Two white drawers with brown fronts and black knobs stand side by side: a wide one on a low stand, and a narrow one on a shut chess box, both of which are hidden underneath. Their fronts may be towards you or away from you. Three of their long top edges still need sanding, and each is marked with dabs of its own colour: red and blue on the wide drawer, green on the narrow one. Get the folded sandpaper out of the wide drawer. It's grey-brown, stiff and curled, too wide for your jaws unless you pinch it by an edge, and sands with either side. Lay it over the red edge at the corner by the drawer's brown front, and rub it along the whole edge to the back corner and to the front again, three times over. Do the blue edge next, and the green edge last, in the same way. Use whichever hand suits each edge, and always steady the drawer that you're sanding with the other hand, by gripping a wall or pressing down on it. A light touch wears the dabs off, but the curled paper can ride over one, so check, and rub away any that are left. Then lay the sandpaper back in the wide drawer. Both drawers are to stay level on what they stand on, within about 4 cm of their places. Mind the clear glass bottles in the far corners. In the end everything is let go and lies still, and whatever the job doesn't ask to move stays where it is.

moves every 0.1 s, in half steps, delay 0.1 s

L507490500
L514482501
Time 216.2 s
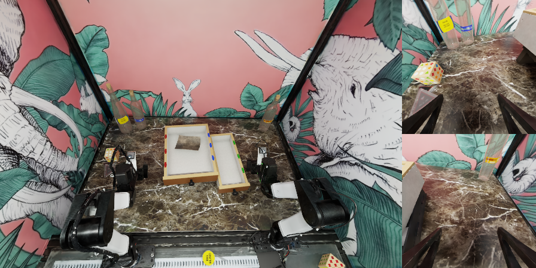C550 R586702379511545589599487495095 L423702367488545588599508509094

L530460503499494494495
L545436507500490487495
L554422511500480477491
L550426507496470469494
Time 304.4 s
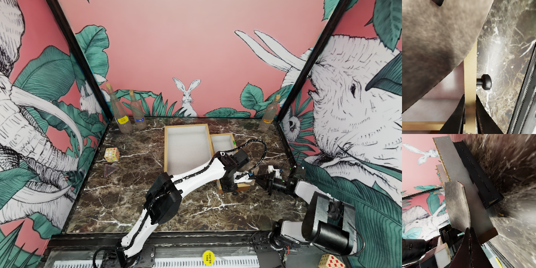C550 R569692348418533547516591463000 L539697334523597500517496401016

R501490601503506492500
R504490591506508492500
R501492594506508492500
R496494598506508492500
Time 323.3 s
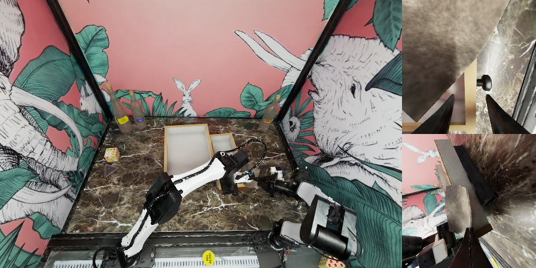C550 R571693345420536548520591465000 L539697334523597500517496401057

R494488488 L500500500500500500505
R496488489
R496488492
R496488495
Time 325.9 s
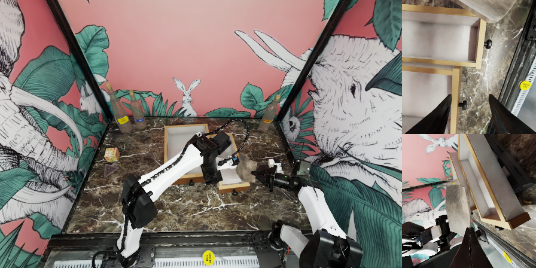C550 R561674343417532545519593469000 L516674336522598503528497404064

R453480542492508487500 L413474525514450488493
R451476548497508480500 L413476525515448486493
R451474551501506476500 L413476525515446486500
R452482554502504471500 L413480525515446486500
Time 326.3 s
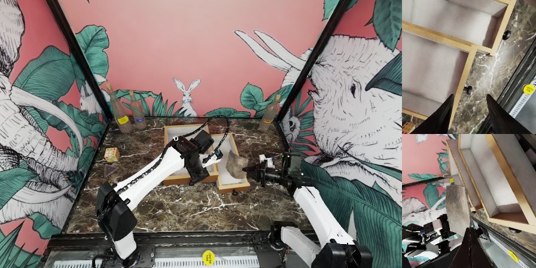C550 R551669345416538539525591466000 L502672338523596513549500413056

R450492553500504467500 L412480524517446488500
R450498550500504467500 L412482524517446488500
R449504544498504466500 L409484524516446489500
R450510543498502466500 L409486524516446489500
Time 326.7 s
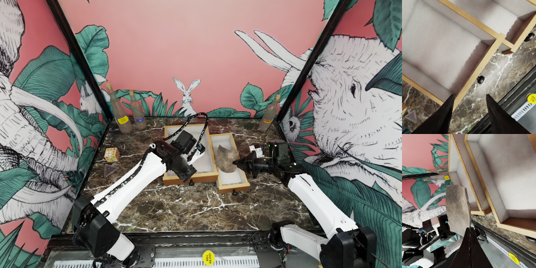C550 R540665351419548534539587469000 L488671340523594525570502429055

R449514541499502464500 L407488523516446489500
R447516540499500464500 L407490520516446489500
R448520539502500464500 L407490520516446489500
R448522539502498464500 L409490521516452489500
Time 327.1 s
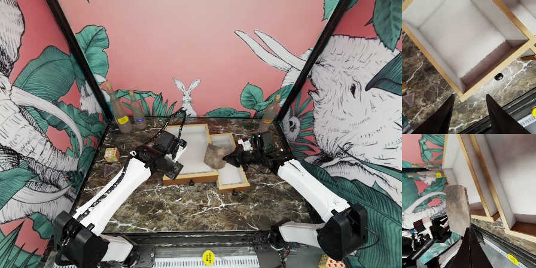C550 R529664355425560528552580470000 L474671343518592535586502450055

R448526539503498462500 L410492519514456491500
R444532538503496462500 L411494518512466494500
R441538538503494460500 L415494516511476496500
R439546537504492458500 L433494512510486497500
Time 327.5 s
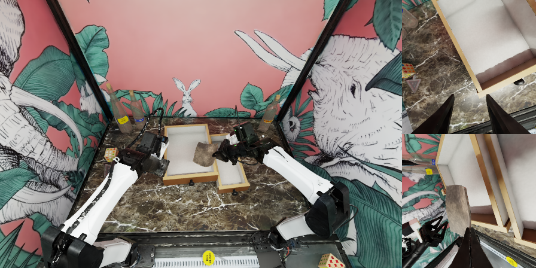C550 R518666359433570524565571474000 L460670346512590542596501470055

R439552537503492457500 L452494507507496498500
R443562532503492460500 L477494500505504496500
R448570529503494462500 L491496498505506496500
R473558519505498471500 L500494497505506496500
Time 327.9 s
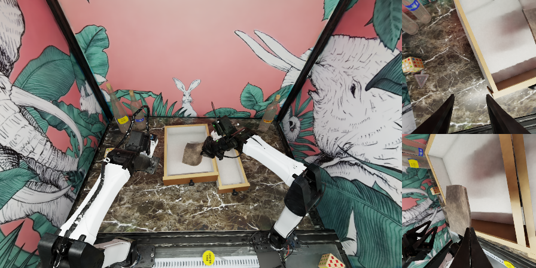C550 R505671364442580518577560480000 L452670347509589544597502476055

R487562518505500476500 L502494497505504496500
R492560517506502482500 L500494497507502498500
R490562520506502485500 L500494497507502498500
R487554518507502488500 L498494499
